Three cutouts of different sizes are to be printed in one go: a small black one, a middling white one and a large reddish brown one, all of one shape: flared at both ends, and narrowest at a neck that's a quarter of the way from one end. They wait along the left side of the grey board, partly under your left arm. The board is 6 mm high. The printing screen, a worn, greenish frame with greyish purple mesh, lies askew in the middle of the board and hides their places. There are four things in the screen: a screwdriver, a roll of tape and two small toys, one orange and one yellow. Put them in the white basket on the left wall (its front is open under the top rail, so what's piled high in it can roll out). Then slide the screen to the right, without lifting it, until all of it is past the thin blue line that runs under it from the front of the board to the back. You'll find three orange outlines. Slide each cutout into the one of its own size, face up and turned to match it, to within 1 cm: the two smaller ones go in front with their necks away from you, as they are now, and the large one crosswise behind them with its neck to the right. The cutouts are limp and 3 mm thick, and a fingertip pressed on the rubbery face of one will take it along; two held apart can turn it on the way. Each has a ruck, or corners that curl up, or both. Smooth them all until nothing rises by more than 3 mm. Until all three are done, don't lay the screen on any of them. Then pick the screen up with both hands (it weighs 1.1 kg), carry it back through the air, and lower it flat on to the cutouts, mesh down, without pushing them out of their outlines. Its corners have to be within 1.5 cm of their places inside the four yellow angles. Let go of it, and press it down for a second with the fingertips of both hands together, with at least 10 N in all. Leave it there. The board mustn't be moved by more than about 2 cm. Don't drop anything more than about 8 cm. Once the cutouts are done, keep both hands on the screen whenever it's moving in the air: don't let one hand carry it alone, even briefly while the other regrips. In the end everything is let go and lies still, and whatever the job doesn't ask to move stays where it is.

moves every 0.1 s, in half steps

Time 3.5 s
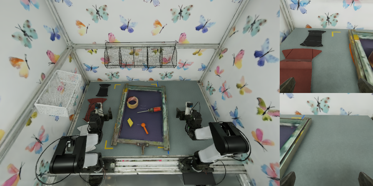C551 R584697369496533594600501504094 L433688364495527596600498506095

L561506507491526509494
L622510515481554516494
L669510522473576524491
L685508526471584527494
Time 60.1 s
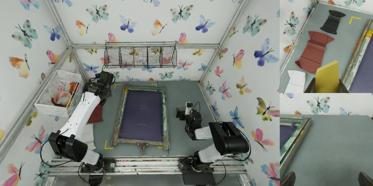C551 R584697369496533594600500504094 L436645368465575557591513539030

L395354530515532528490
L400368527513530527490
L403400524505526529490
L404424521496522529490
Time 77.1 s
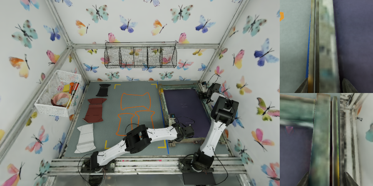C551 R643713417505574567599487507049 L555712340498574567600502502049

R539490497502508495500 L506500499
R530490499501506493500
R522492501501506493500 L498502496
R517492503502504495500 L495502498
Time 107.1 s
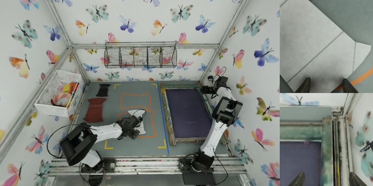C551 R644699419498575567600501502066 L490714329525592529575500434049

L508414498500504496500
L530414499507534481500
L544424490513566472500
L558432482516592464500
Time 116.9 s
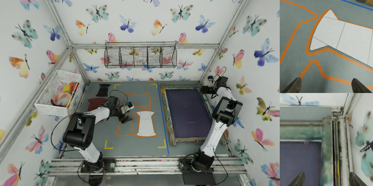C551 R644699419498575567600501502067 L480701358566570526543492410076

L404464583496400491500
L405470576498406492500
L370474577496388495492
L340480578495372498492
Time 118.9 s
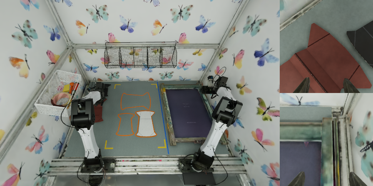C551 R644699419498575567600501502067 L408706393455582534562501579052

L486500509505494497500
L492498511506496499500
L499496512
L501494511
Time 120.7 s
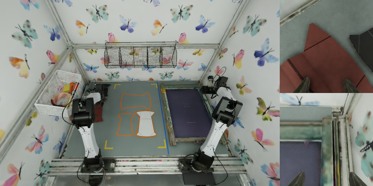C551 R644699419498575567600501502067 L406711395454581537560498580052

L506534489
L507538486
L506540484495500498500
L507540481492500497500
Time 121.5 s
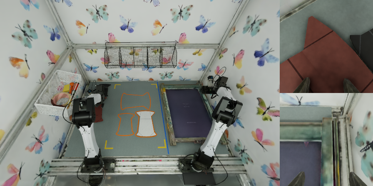C551 R644699419498575567600501502067 L406713396454580538559496580052

L506528480490502498500
L506526480490502498500
L507522481490502498500
L506520484492502497500
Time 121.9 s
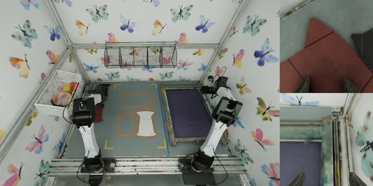C551 R644699419498575567600501502067 L406714396453580538559496580052

L506520484492502497500
L504518485492500497500
L505518487492502497500
L505518487492502497500
L505516487492502497500
L505516487492500497500
L505516487492500497500
L505516487492500497500
L505516487492500497500
L504516485492500497500
L502516486492500497500
L504516485492500497500
L501520478485500501500
L497524466476498505500
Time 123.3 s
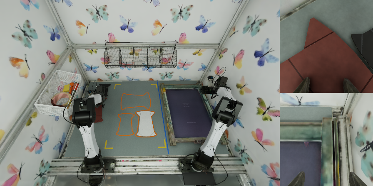C551 R644699419498575567600501502067 L406714395452579538559497580052

L498524468475498507500
L498522468471498509500
L501520473474500506500
L501516478478500504500
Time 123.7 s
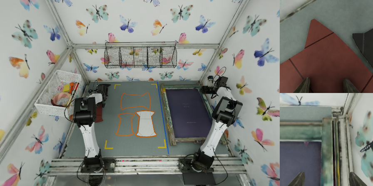C551 R644699419498575567600501502067 L406714396450579535559502581052

L502514481483502501500
L504512485487502501500
L504512485489502501500
L504512485487502501500
L504514485487502501500
L504514485487502501500
L504514485487502501500
L504512485487502501500
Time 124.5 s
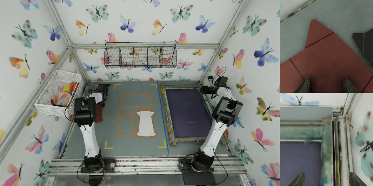C551 R644699419498575567600501502067 L406714396450580534559503581052

L504512485489502501500
L502512486489502501500
L502512486491502500500
L502512486491502500500
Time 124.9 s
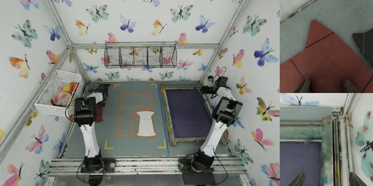C551 R644699419498575567600501502067 L406714396449579533559504581052

L502512486491502500500
L502512486491502500500
L502512486491502500500
L502496486491502500500
L502480486491502500500
L500462482493502499500
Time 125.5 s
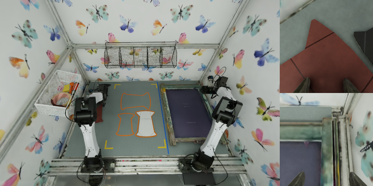C551 R644699419498575567600501502067 L406714395449580531559506581052

L500444482
L505436487505502497500
L509428496518502496500
L518408500539502495495
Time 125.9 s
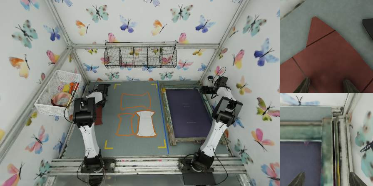C551 R644699419498575567600501502067 L408713389452584526560510579051

L526386503558504492495
L528380494566504491493
L522378496571506491500
L511378499574506492494
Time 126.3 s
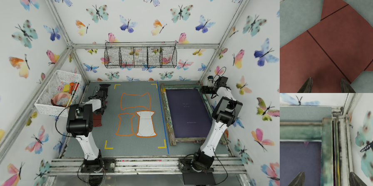C551 R644699419498575567600501502067 L414712373459586531564503577043

L505382497574506494500
L498390496573510495495
L490396494573512495500
L476402496571514495494
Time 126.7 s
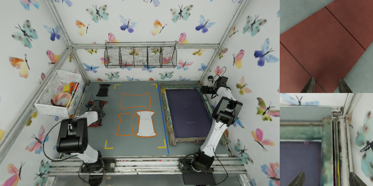C551 R644699419498575567600501502067 L416711357468585542567490573037

L469408499571516495495
L460416508568514499494
L451422514565510502500
L446426526558506506500
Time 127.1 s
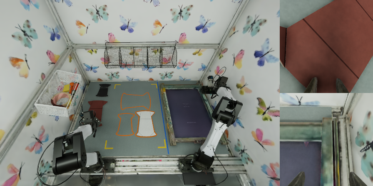C551 R644699419498575567600501502067 L412713345476583551568476570030

L438428532555500509500
L437436530545496512500
L438446523538490515500
L441452517529486515500
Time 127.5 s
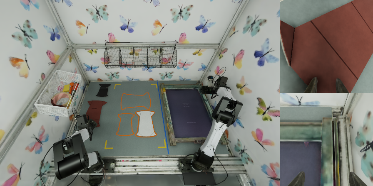C551 R644699419498575567600501502067 L407713344479578558566467568030

L444458509523484516500
L450458510519484517500
L458458513519486517500
L461458516517488518500
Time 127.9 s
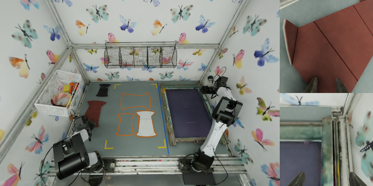C551 R644699419498575567600501502067 L405713343478577559564466569030

L461458516517488518500
L461458516517488518500
L461458516517488518500
L463458515517490516500
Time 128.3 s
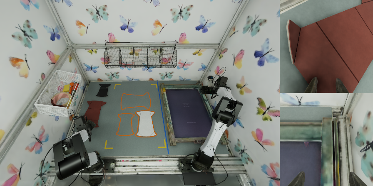C551 R644699419498575567600501502067 L404713342475577558563468570030

L471460518518492514500
L481460525519498511500
L491462528519502507500
L496468529516504506500
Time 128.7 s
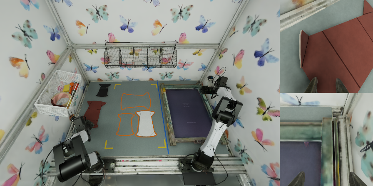C551 R644699419498575567600501502067 L400710342469574560562468572030

L499478522512504503500
L501486517507504501500
L503490512
L503494507
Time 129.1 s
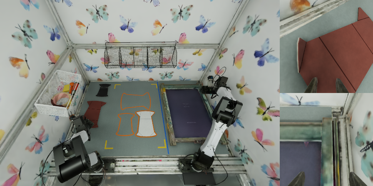C551 R644699419498575567600501502067 L400709344468571562562467571030

L501496506
L501496506
L500496504
hold
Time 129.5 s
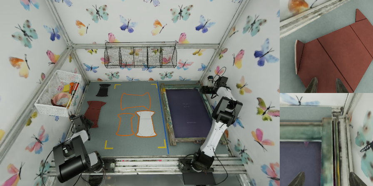C551 R644699419498575567600501502067 L400708345468571563563466570030

hold
L501504497
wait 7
L505504496497510499500
L510504493496518500500
L512504488495534504500
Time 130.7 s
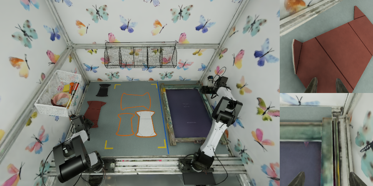C551 R644699419498575567600501502067 L400708344471572564566467567030

L513502485496548506500
L496500486500542509500
L482502491502534510500
L462506500502520510500
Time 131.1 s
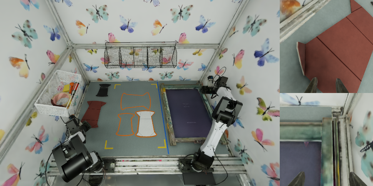C551 R644699419498575567600501502067 L398709341479572566576470557030

L446510508502510508500
L437508521503500507500
L433506527505492506500
L447502527506490504500
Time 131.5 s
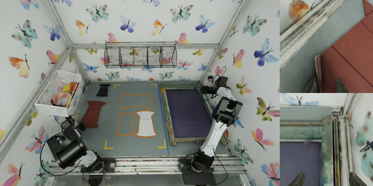C551 R644699419498575567600501502067 L389713343478573565576472558030

L458500524504490500500
L472494515504492500500
L480494509502492499500
L488498503502494499490
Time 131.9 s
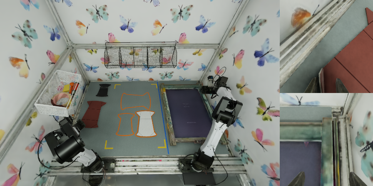C551 R644699419498575567600501502067 L386712346477572565576471559028

L492500502502494499490
L495504498501494497486
L495504498501494497491
L495504498499494498492
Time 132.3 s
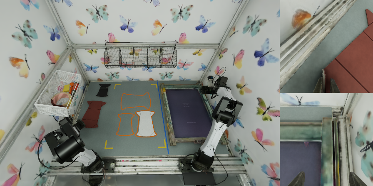C551 R644699419498575567600501502067 L385712346477572565575471559011

L495504498
L496504500500496500490
L496502502502498499493
hold
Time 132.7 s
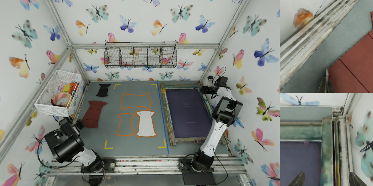C551 R644699419498575567600501502067 L385712346476572565574471560003

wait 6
L506500499
L511498499500504500498
L523496502500508500498
L537496504501512497498
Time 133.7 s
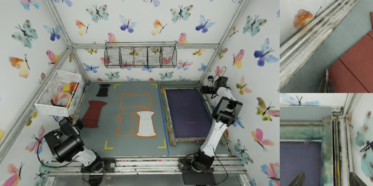C551 R644699419498575567600501502067 L385712346476572565574470560003

L556496511501520497498
L571496515503526496498
L588500523502536495498
L596504526501542493498
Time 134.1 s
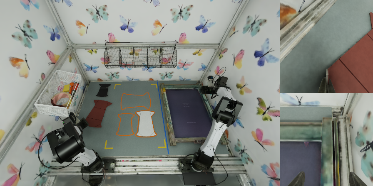C551 R644699419498575567600501502067 L393712350484572568580469551003

L604508533498548492498
L610512537497552493498
L607516540496556491498
L602520543493556490498
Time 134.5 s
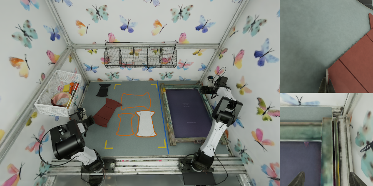C551 R644699419498575567600501502067 L407712358502571571589467530003

L598524540490556487498
L600528535485558487498
L599532531483556488498
L596534526482554486498
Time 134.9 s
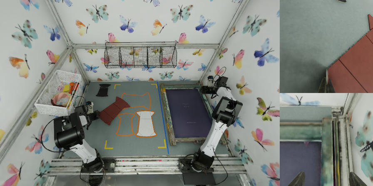C551 R644699419498575567600501502067 L417713369522570568593465507003

L590534522481552487498
L584536518479550488498
L579536514477546489498
L576536511477544489498
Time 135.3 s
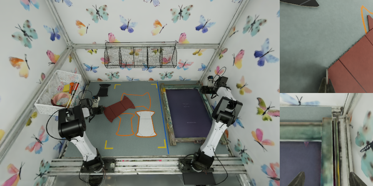C551 R644699419498575567600501502067 L426713380537570561592463487003

L572536508475540490498
L570536507476538491498
L568536503476536491498
L565536502476534491498
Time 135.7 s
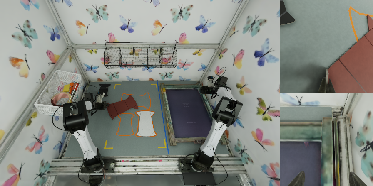C551 R644699419498575567600501502067 L432713389548570553588461472003

L562536500476532491498
L560536501477532493498
L561536498475530494498
L560538496475530494498
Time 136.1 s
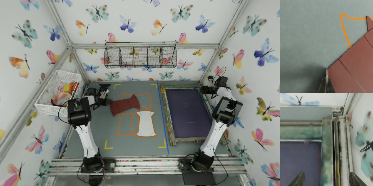C551 R644699419498575567600501502067 L438713397556569546583459462003

L559538494475528494498
L558538492475526494498
L558538492475524494498
L558540492476524496498
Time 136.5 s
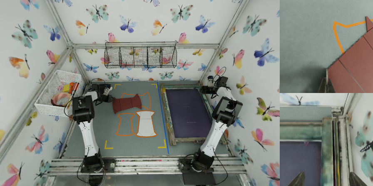C551 R644699419498575567600501502067 L443713404561569539578457454003

L561538493476524496498
L561538493477522498498
L562536495477520498498
L561534498479518499498
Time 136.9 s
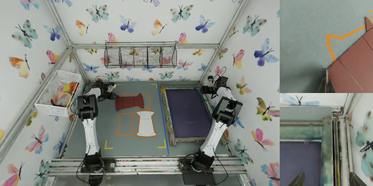C551 R644699419498575567600501502067 L450713411565568533573456448003

L557532500482516500498
L555528500485514501498
L554522501487512501498
L552518502489510501498
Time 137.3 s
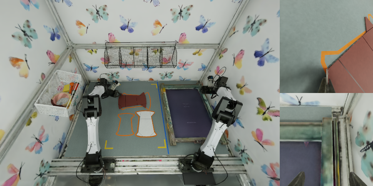C551 R644699419498575567600501502067 L457713416567568530570456443003

L548514499492508502498
L544510499496506500498
L535506495496506500498
L528502498498506501498
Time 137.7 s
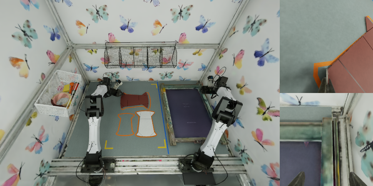C551 R644699419498575567600501502067 L461713418567568529568458441003

L521502497
L517504494
L514506491
L514506491
L513506490495502498498
L515506489495502498498
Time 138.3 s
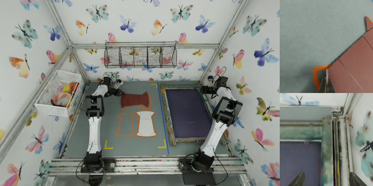C551 R644699419498575567600501502067 L462713419567568529568458440003

L513506490495502498498
L511506490
L506506490
L501504493
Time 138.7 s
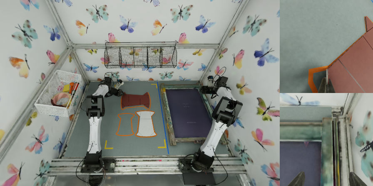C551 R644699419498575567600501502067 L464713418567568528568458440003

L500504496
L500504496
L498502496
L498504496
L500502496
L501502497
L501502497
